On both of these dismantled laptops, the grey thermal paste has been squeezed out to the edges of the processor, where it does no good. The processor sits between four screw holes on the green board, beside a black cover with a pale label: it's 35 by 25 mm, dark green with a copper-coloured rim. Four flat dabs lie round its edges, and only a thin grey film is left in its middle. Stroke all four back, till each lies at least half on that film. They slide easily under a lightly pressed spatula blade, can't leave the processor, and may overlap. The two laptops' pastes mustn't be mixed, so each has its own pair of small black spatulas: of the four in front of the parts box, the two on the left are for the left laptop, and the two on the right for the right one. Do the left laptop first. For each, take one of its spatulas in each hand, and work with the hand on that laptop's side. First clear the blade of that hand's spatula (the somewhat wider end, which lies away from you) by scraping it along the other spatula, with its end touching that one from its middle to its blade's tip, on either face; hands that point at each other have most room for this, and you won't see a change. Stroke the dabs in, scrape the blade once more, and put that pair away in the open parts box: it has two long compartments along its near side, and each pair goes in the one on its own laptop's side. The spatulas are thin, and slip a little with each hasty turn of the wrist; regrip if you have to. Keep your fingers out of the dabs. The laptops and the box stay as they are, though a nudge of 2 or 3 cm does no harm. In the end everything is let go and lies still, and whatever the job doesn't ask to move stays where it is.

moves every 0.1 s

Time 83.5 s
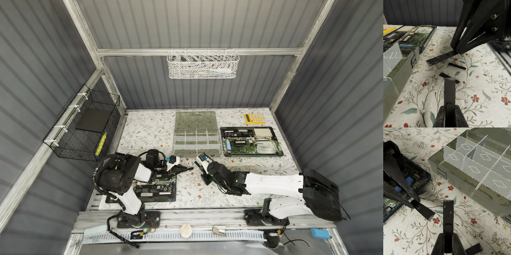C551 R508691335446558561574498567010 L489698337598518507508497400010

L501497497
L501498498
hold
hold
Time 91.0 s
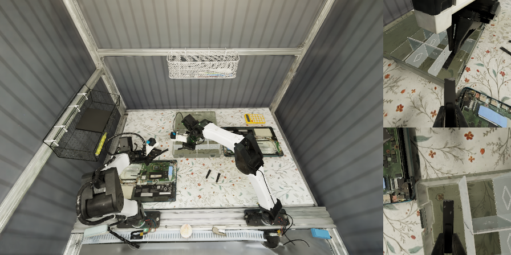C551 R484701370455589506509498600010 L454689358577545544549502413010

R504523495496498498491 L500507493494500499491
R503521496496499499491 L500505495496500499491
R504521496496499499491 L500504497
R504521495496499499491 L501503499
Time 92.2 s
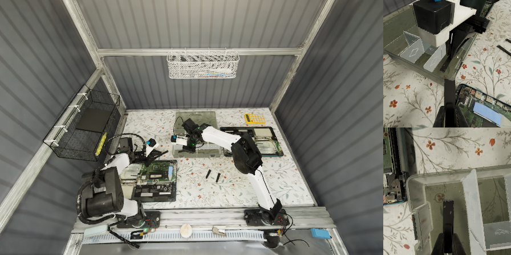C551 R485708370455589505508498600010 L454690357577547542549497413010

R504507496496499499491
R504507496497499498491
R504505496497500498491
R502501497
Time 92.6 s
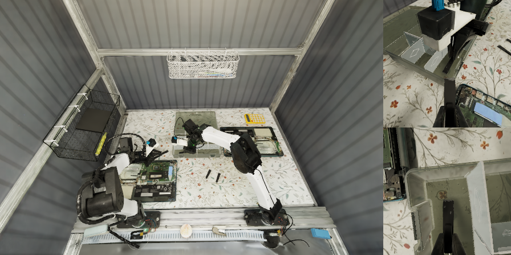C551 R485710369456590502507501600010 L454690357577547542549498413010

R501498499
R500498500
R499497501
R499497501
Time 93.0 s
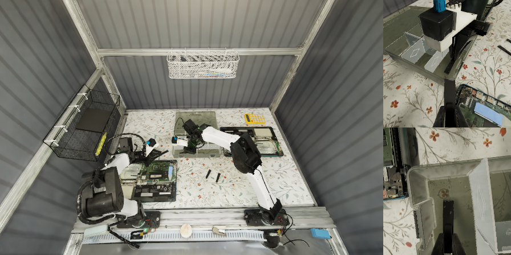C551 R486711368457590501507502600010 L454690357577547543549498413010

R499498501
R499497501
R499497501
R499497501
R499497501
R499497501501500501514
R499497501501500501508
R499497501501500501506
R499498501
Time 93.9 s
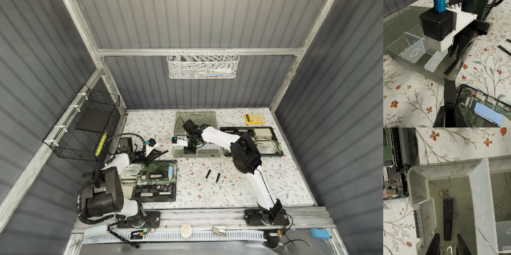C551 R486711368457590501507502600018 L454690357577547543549498413010

R499498501
R499498501
R499498501
R498483502503500503500
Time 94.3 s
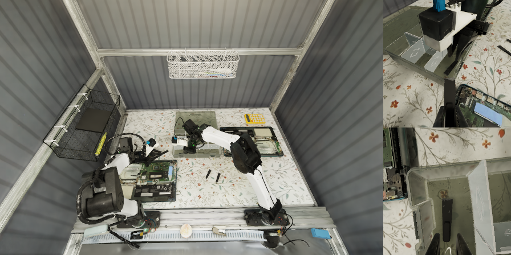C551 R486711368456590502507501600018 L454690357577547543549498413010

R497468503505500505500
R497466503505500505500
R497455503507500507500
R498450502508500507500
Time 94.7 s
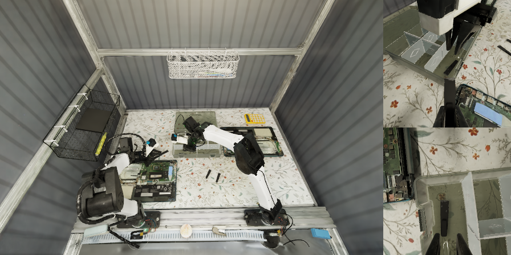C551 R485704369453588505507498600018 L454690357577547542549498413010

R499458502507500506500
R503472496505504505500
R508487491504508503500
R515498483504515503500
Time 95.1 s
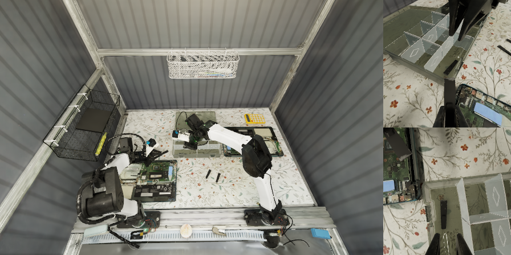C551 R487695368448585511511494599018 L454690357577547542549497413010

R519498481506522504500
R518493480508526506500
R514486484511528509500
R514485489512530510500 L505500502499502503491
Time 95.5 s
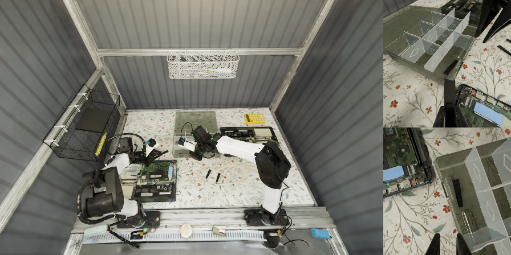C551 R495697356451584524531491595018 L454690357577547542549497413010

R516488490512532509500 L511500505498504506491
R518490490511533509500 L522499510496508512491
R519491489511533509500 L527497517495510518491
R521490490511534509500 L529497521495510523491
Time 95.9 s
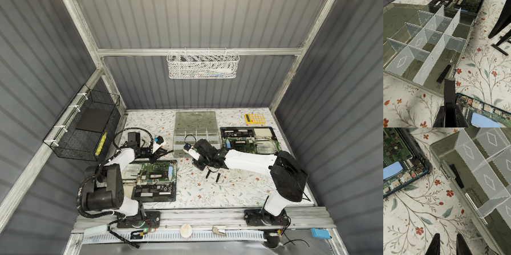C551 R500697349455580539551487585018 L462690359578553533540498409010

R523490490511534509500 L528501519494510525491
R524492492511535509500 L526504516492509526491
R527494492511535509500 L524505515492509526491
R528497494511535509500 L523505515493509527491
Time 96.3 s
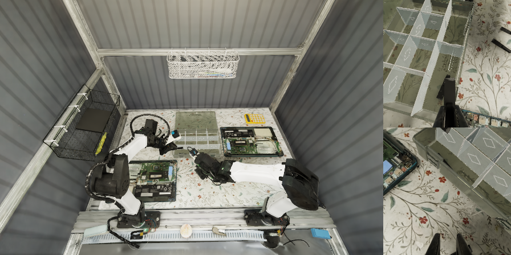C551 R507697341465574557574485565018 L476689366568571517525499403010

R530499495512535509500 L522505514493510527491
R530500496512536509500 L517512510494509525491
R531500497512536509500 L511519507495508522491
R533501497512536508500 L500526501496504517491
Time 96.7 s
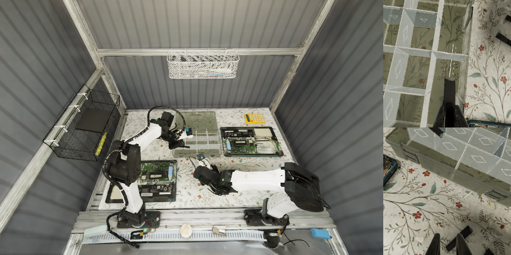C551 R512698336477567570591488541018 L486693370555583505515497401010

R537505495512536506500 L494527501498502512491
R540510493511535503500 L492524502501501508491
R542513492511535502500 L494524502502501506491
R542510492512534502500 L495524503502501505491
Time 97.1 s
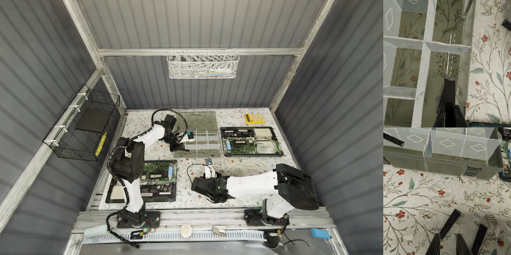C551 R520703332496564577599493512018 L485700369550586502514494401010

R538504493513533503500 L496521504503501505491
R529497497512525502500 L497513505503501504491
R527497498512521501500 L497511505504501504491
R526498498512518499500 L497510505503501504491
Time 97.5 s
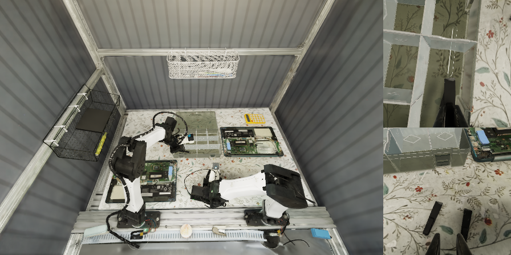C551 R526705330511562578599499487018 L485704370550586503514495401010

R522499498511515497500 L497511503502501504491
R519501500511511496500 L497510502502501504491
R515499502510508496500 L496509501502501504491
R513499503510505495500 L496509502502501504491
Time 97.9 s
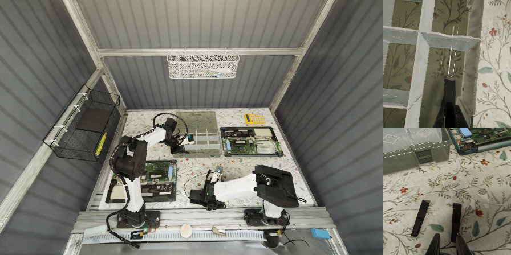C551 R529708328519560577597501475018 L485706370550587503514495401010

R511499503509503494500 L497508502502501504491
R509500504509501494500 L497508502502501504491
R508500505508500493500 L496508502502501504491
R508499505508499493500 L496507502502501504491
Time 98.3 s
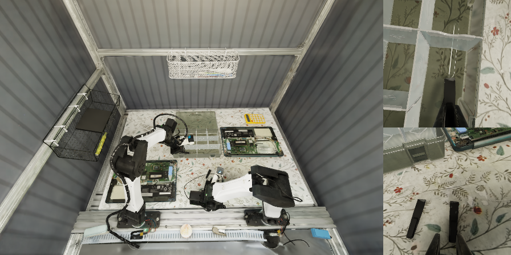C551 R530710328521560577596503472018 L485707370550586503514495401010

R507498505508499493500 L496506502502501504491
R508496505508499493500 L496505501502501504491
R508496505508499492500 L496505501501501504491
R508495505508498492500 L496505501501501504491
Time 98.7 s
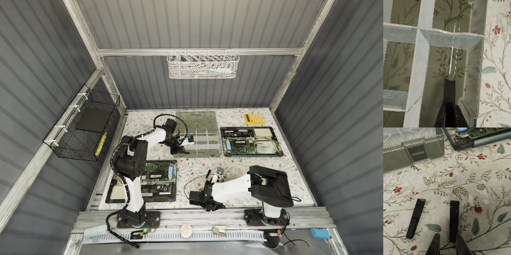C551 R530711328522560577596503471018 L485708370549587504514496401010

R508495505508498492500 L497504501501501503491
R507494504507498493500 L498502501
R507494503506499494500
R506495503504499496500
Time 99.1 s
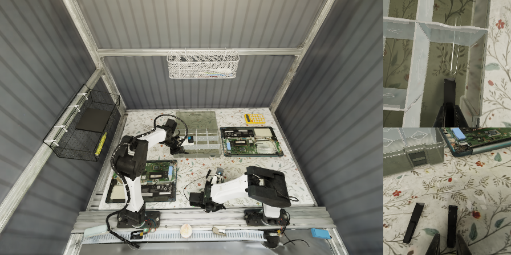C551 R531710329523555581596500472018 L484709370547588504513497401010

R504497502502500497500
R503499501
hold
hold
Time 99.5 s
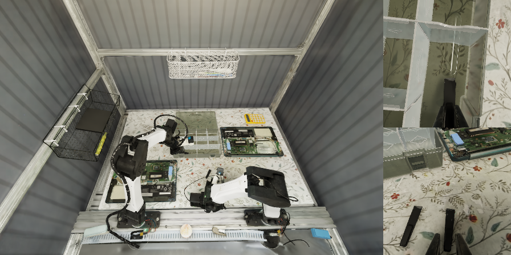C551 R532709329524553582596498473018 L484709370547588504513497401010

hold
hold
R500506500500502500511 L501499500500500500514
R500511501500505500510 L501499500500499500508
R499519501499507501506 L501499500500499500505
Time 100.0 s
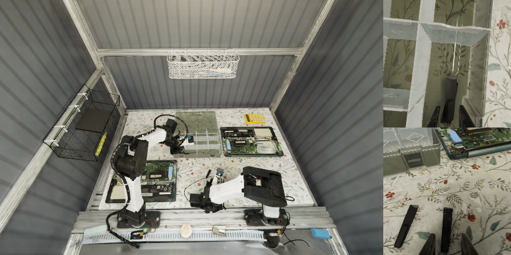C551 R533712329527552581596496471027 L484709371547588504513498401019

R497522502499509502500
R496520502499507504500 L500487502503499499500
R497517501499505504500 L500476504506499498500
R497513500499503505500 L500469505508499497500
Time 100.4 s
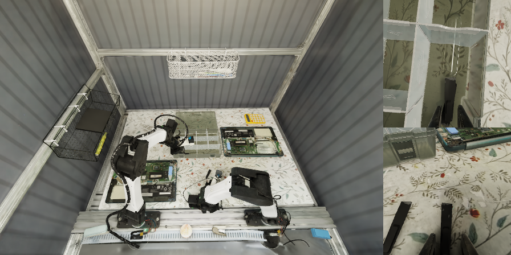C551 R533717330531551580594496466027 L485708370548588505513498401017

R496510500498503505500 L501469505508499497500
R497508499498502504500 L501467505509499497500
R497508499498502504500 L500471504508499497500
R497507499498502503500 L500472503507499498500
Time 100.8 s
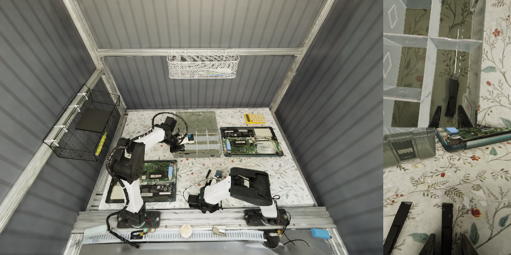C551 R533718330531550581594497466027 L485702371549587509513503401017

R497507499497502503500 L500474503507499498500
R497507499497502503500 L500476503506499498500
R497507499497502503500 L500476503506499498500
R497507499497502503500 L500476503507499498500
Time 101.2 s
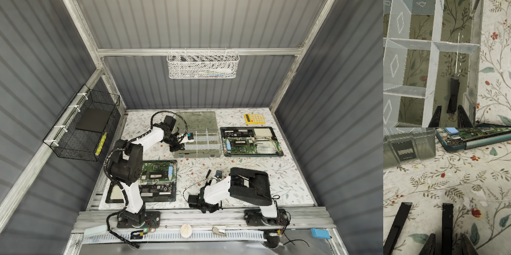C551 R533718330531550581594497466027 L485699371550586512513506401017

R497507498497502503500 L500475504507499498500
R497507498497501502500 L500476504507499498500
R498507497497501502500 L500480503506499498500
R498507497497501502500 L500483503505499498500
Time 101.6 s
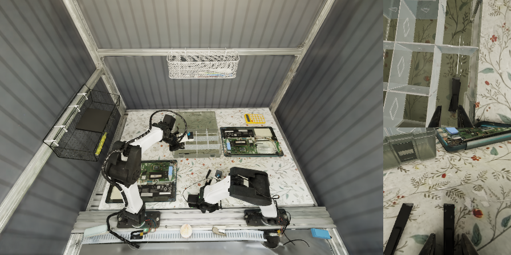C551 R532718330531550581594498465027 L485696372551585514513508401017

R499507497497501502500 L500485503505499498500
R498507497497501502500 L500485503504499499500
R498507497497501502500 L500485503504499499500
R499507497497501502500 L500487503504499499500
